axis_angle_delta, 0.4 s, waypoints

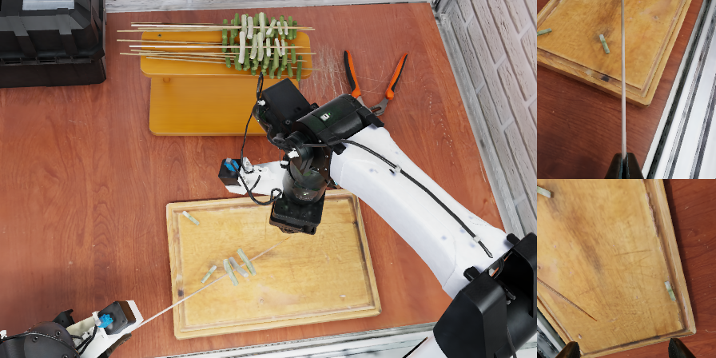R 264 -127 149, -1 4 -100, 97 -24 -2, 59. L 90 123 105, 35 -61 -71, -87 -49 0, 1. Camera -4 -5 872, 40 -11 -91, -5 -99 10

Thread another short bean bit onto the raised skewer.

right position: 3.9 -3.3 -5.2; rotation: -0.05 0.03 -1.00 43.9; gripper: 6.0
left gripper: 0.0
